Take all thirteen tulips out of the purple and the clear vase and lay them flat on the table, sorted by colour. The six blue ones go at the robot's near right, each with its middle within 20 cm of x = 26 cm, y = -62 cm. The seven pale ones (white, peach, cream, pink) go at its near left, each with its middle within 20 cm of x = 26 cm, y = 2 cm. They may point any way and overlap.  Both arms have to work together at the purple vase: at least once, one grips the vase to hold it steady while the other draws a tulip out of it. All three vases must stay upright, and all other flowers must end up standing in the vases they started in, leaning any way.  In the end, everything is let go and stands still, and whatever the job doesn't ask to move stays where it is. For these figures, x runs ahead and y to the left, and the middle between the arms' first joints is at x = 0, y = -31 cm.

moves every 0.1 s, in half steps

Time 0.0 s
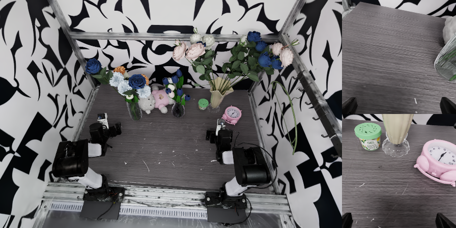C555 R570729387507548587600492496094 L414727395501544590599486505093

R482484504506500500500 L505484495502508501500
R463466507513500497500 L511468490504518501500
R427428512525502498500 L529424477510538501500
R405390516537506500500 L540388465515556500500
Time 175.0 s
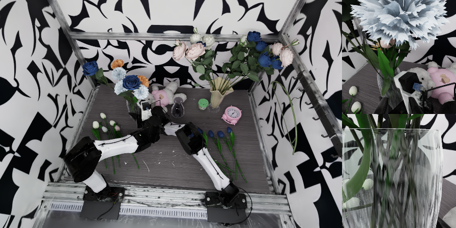C555 R443719416411501545545499589080 L465685392462509592592510537020

L542412515528474489494
L508446502517480492494
L492466498510486492494
L489484493505492495495
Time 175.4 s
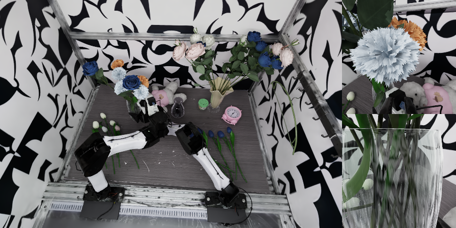C555 R443719416411501545545499589080 L472675395454500589589502546011

L491492496503496497495
L495492497503498497495
L495492497503498497495
L497494497
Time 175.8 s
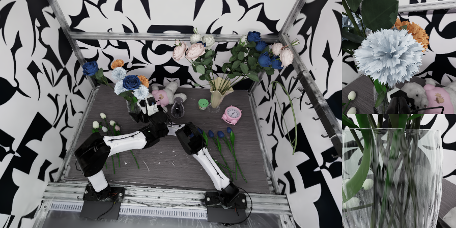C555 R443719416411501545545499589080 L471674394453500588588501547000

L497494497
L498496499
L498498499500500500507
hold
L494498509
L487498519
L475496541
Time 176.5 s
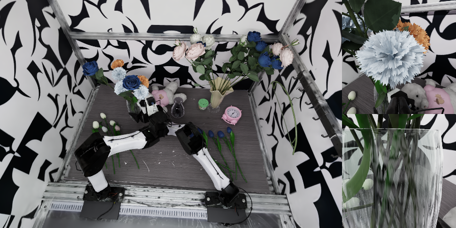C555 R443719416411501545545499589080 L470674395452500588588501548000

L466496557
L466498567
L473502570
L487510559497506503500
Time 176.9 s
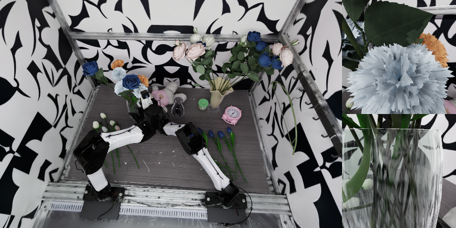C555 R443719416411501545545499589080 L463672403450499586586498550000

L493516550497508505500
L500516533497506505500
L505512522497506503500
L498508508
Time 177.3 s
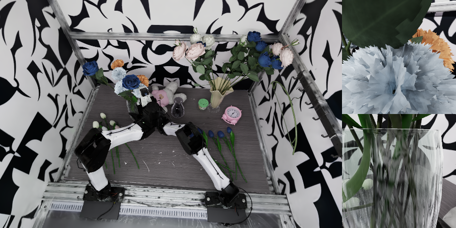C555 R443719416411501545545499589080 L462673407451499587587500549000

L487506501
L475506491
L461504482
L452496477
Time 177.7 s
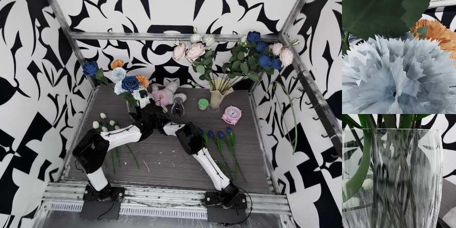C555 R443719416411501545545499589080 L460675405452500588588503548000

L450488477
L447490482
L448494484
L455498490
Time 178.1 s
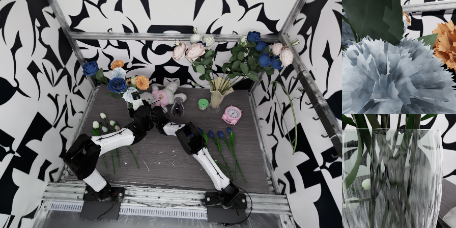C555 R443719416411501545545499589080 L453674402452500587587501548000

L463498492
L478500496
L486502498
L497502487
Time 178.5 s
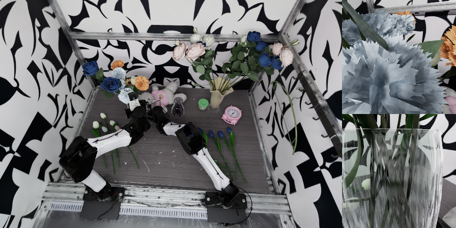C555 R443719416411501545545498589080 L449673401452500588588501548000

L505502472
L518500447
L530496427
L525496430
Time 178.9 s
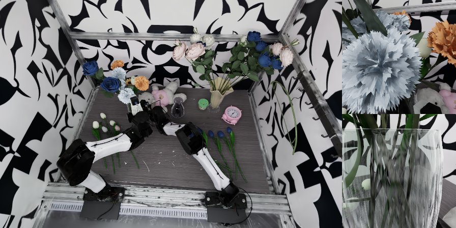C555 R443719416411501545545498589080 L454673393455500589589501545000

L510498445
L496502470500492500500
L490504485500494500500
L489504493
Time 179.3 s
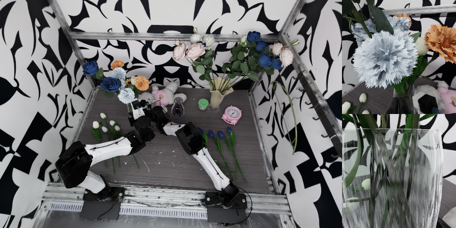C555 R443719416411501545545498589080 L456673388453499588588500547000

L491506494
L493506496
L493506496
L495502497
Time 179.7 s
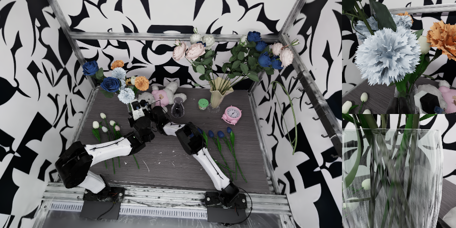C555 R443719416411501545545498589080 L455673388453499588588500547000

L497498497
hold
hold
hold
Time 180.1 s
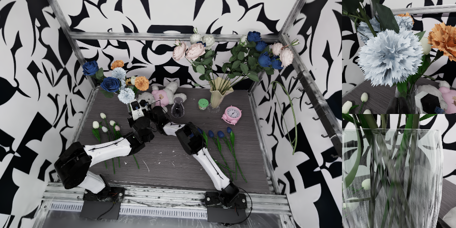C555 R443719416411501545545498589080 L455673388453499588588500547000

hold
L518518501502502499500
L537532500505504497500
L566526526517506498540
L585512555526506503540
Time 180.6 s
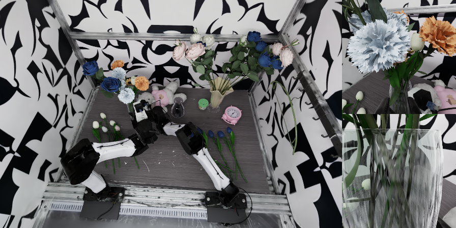C555 R443719416411501545545498589080 L460677389454496588589499546029

L556484569525500509528
L522446566524496510507
L496434540521496506500
L492450523516498502500
